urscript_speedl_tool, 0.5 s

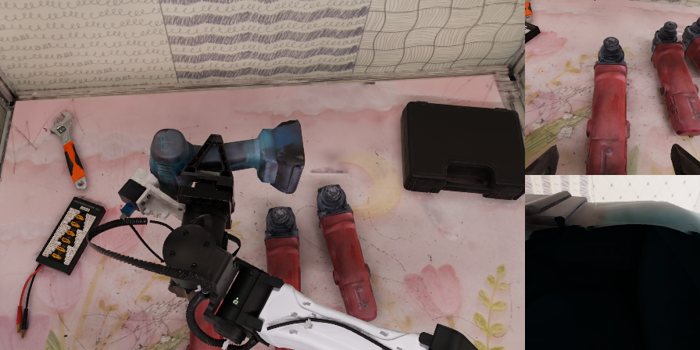R -63 587 338, 11 -2 99, 3 -100 -2, 61. L -90 774 66, -1 52 86, 100 -8 6, 89. Camera 899, 0 89 46, 100 0 0

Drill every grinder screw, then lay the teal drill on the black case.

speedl(in_tool([0.000, -0.002, 0.000, 0.01, 0.00, -0.01]), a=5) # right
rq_move(197) # right
speedl(in_tool([0.000, 0.000, 0.000, 0.00, 0.00, 0.00]), a=5) # left
rq_move(12) # left
